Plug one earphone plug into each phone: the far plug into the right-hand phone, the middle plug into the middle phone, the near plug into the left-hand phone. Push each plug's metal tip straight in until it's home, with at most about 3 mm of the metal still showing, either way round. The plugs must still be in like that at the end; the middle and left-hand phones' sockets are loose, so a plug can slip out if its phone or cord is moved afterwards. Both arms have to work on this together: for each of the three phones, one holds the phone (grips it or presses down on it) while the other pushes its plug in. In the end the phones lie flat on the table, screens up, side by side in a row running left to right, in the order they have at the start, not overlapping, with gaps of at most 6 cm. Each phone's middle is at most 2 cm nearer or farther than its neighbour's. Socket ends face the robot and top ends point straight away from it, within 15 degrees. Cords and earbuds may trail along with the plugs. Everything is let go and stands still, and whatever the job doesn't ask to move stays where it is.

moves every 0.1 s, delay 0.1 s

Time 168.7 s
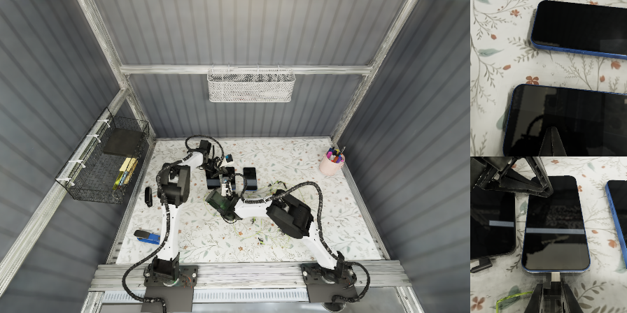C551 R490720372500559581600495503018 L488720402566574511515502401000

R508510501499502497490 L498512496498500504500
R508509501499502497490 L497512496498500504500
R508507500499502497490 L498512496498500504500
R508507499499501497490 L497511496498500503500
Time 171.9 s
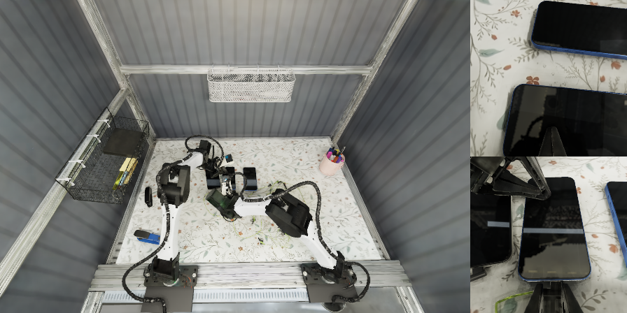C551 R490721375501559581600495502018 L488720402566574512515502401000

R499498506 L497511496497499504500
R499498505 L497511496497499504500
R499498505 L497511496497499504500
R499498505 L497511496497499504500
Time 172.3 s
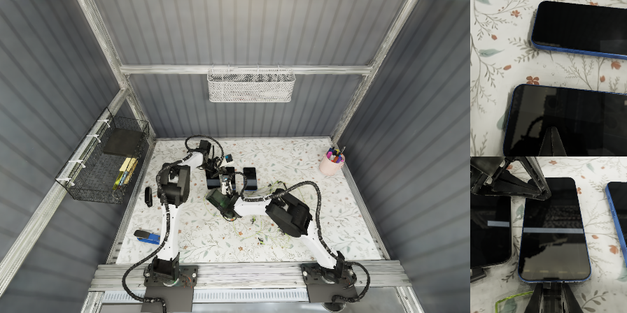C551 R490721375501560580600495502018 L488720402566574512515502401000

R499498504 L496511496497499504500
R499498503 L497511496497499504500
R499498503 L497511496497499504500
R499498503 L497511496497499504500
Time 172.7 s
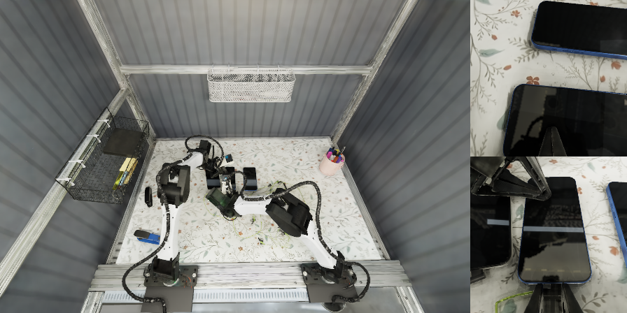C551 R490721375501561580600494503018 L488720402566574512515502401000

R499498503500500501514 L496511496497499504500
R499498503500500501512 L496511496497499504500
R499498503500500501510 L497511496497499504500
R496499501 L497511496497500504500
R496499501 L497511496497499504500
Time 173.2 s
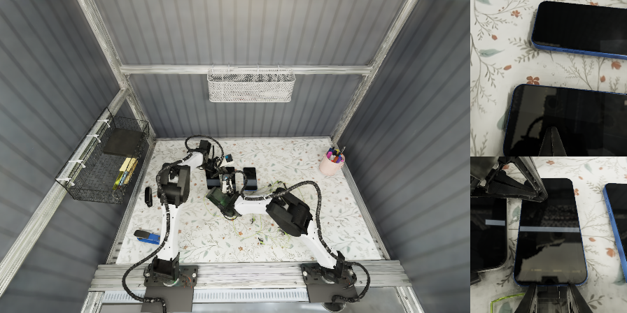C551 R491721376502560580600494502029 L488720402566574512515502401000

R496499501 L497511496497499504500
R496484501 L497511496497499504500
R496468501 L497511496497499504500
R496454501 L497511496497499504500
R496453501 L497511496497499504500
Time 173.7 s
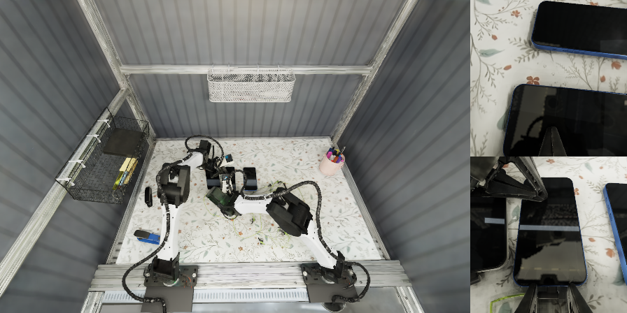C551 R491720376503562578600492502029 L488720402566574512515502401000

R495455500503500503500 L497511496497499504500
R494457500504500505500 L497511496497499504500
R508460501505497505510 L496496496497499504500
R520462502505494507510 L495481495497499504500
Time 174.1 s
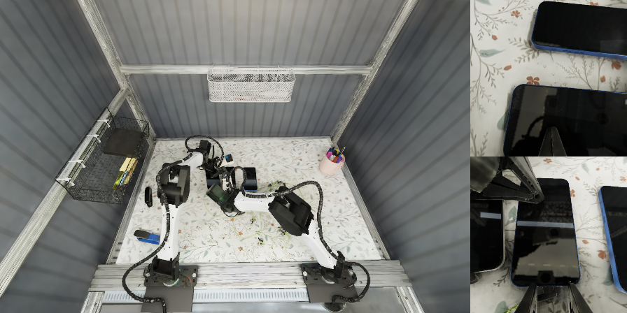C551 R493718376505564576599489502031 L488720402566574512515502401000

R526464501505492508506 L495470496498499504500
R522464503505489510500 L500462495497499501500
R517465504505487512500 L507454497498500497500
R512467502505486512500 L512449500500500495500
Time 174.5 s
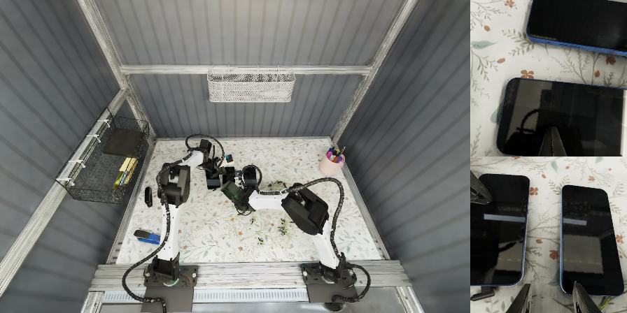C551 R509717377505566575599487506039 L486719400563578508516497401000

R512467502505485512500 L527454506502499491500
R512466503506485512500 L539461509501499488500
R511467502506485511500 L548467510500499486500
R512467504507485511500 L555470514500499484540
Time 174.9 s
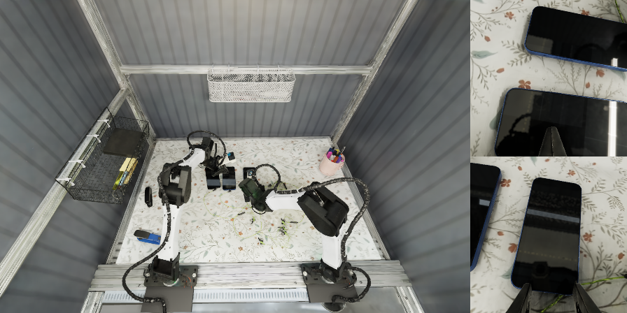C551 R522717377497569572598490514039 L491715400564577506517493402000

R513468504507484511500 L554477514499498484540
R513470503507484510500 L551480513498498484528
R514470504507483510500 L550479518499498485505
R511469504507483510500 L547476522501498485500
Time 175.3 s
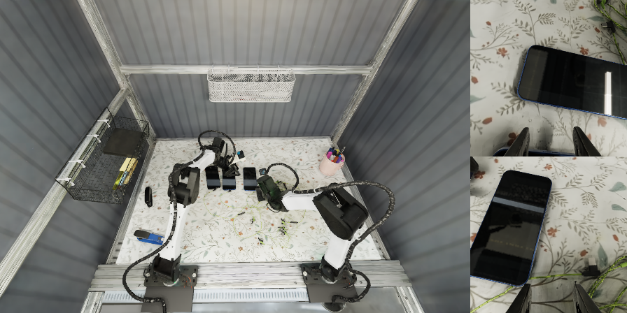C551 R535717377489570570597493522039 L505717402569572503518487402042

R507470503508483509500 L543474523502499486500
R499470503508485508500 L534473517502499488500
R491476504509486508500 L524471512502500490500
R488480506509488507500 L516473506502501491500
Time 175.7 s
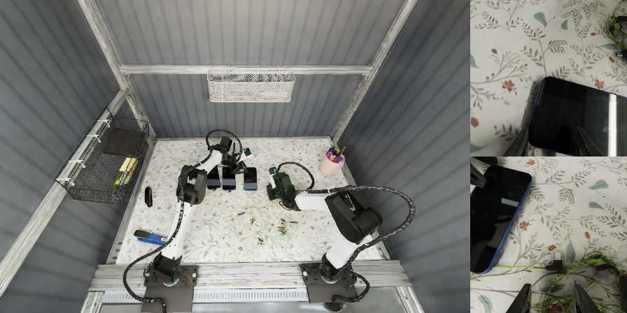C551 R545716378482571568596496529039 L515719407573568505520485403044

R488483506509490507500 L512472504502501492500
R488484507508491506500 L511473503503502492500
R487487506507492506500 L511473503503502493500
R488490505506492505500 L511473503503502493500
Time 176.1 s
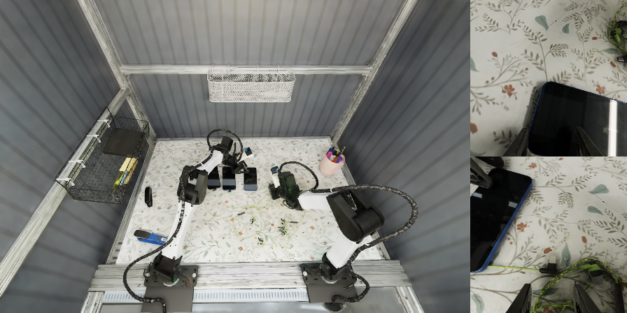C551 R547716379477570568594498534039 L516719407574567504520484403044

R488490505506493505500 L510474503503502493500
R489490505507493505500 L507480502503501495500
R488489504507494505500 L504486502502501497500
R487487503507494505500 L502490502
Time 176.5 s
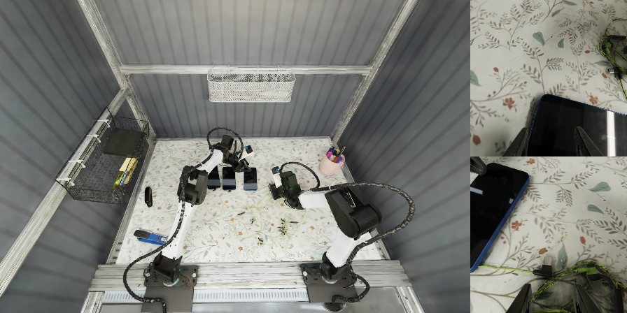C551 R548719380475570567593498536039 L518715408578563504518483403044

R485484503507495505500 L500491502
R485482503507495505500 L499494501
R485483503507495505500 L499496501
R485483502506495504500 L499496501
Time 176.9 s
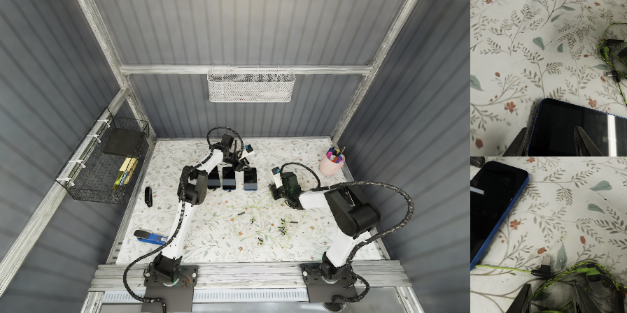C551 R548719380474569567593499537039 L519713408578562504518484403044

R487485502506496504500 L499496500
R491487502504498503500 L499496500
R493489501504498502500 L499496501
R494490500503499501500 L499496500
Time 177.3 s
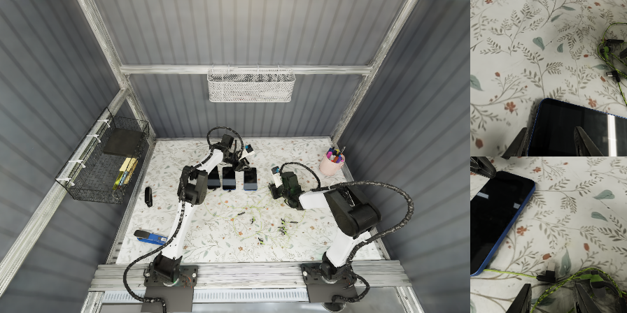C551 R547718381471566569592500539039 L519713408578562504518484403044

R496492500 L499496501
R499497500 L500496501
L500497501
R502502500 L500497501
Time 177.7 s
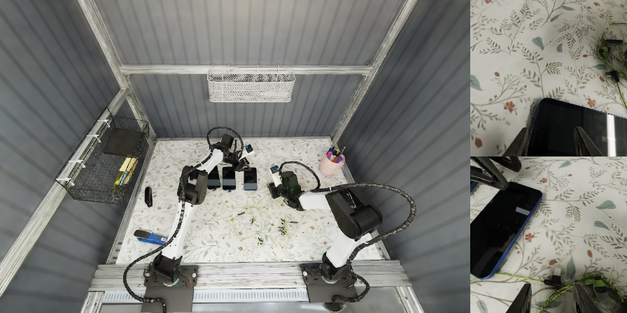C551 R545715381469564570592500540039 L519713408578562504518484403044

R502502500 L500498501
R502502500
R502502500
R502502500
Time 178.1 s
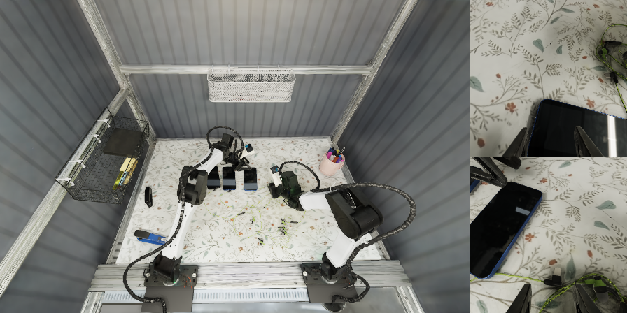C551 R545715381469564570592500540039 L519712408578562504518484403044

R501502500
R501502500
R501502499
R501502499
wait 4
R500504501499503500489
R500506502499507500489
R499508503499510500494
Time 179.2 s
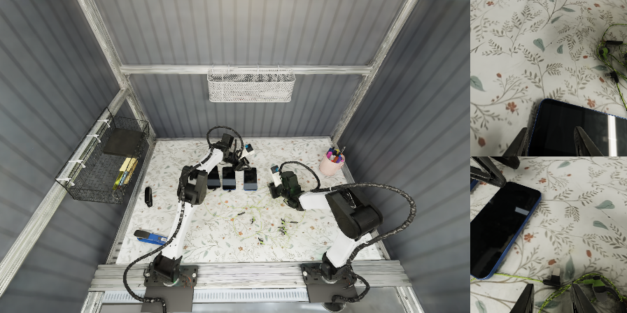C551 R545715381470564571592500539032 L519712408578562504518484403044

R497510504499511501500
R498509507500512501500
R498506510501513501500
R497500511502510502500
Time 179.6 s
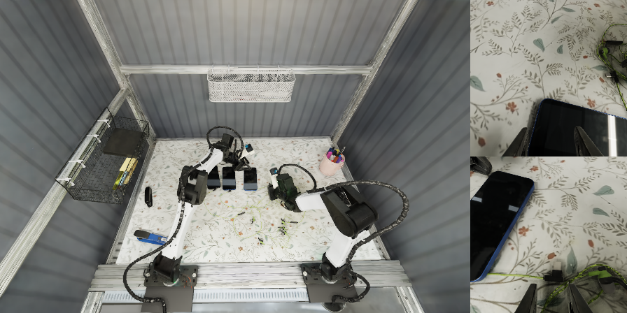C551 R545719380478567571595499531029 L519712408578562504518484403044

R497495512503507502500
R497493511503505503500
R497494510503503502500
R496495509503502502500
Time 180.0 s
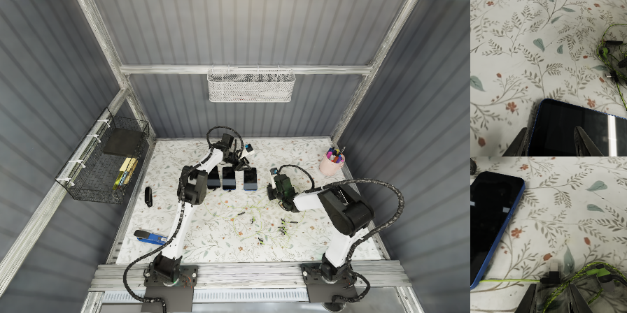C551 R546720381482567572597499525029 L519712408578562504518484403044

R495495508503501502500
R495495507502501502500
R497497504
R498498502
